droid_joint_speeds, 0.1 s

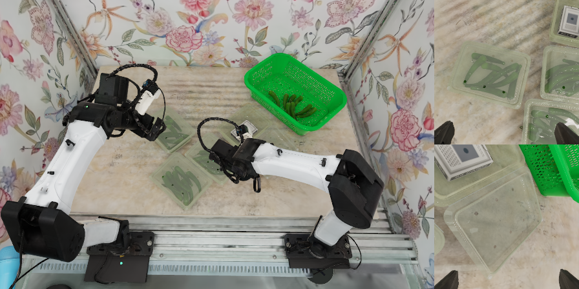R joints 57 95 65 -60 45 40, 255 -131 127, 59 -40 -70, 10 -83 55, 89. L joints -9 74 69 -51 15 19, 318 211 230, 51 -33 -80, -55 -84 -1, 90. Camera -148 13 885, 51 0 -86, 1 -100 1

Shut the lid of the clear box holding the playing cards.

[0.25, -0.08, -0.75, 0.81, 0.27, -0.51, 0.04, 0.00, 0.00, 0.00, 0.00, 0.00, 0.00, 0.04]
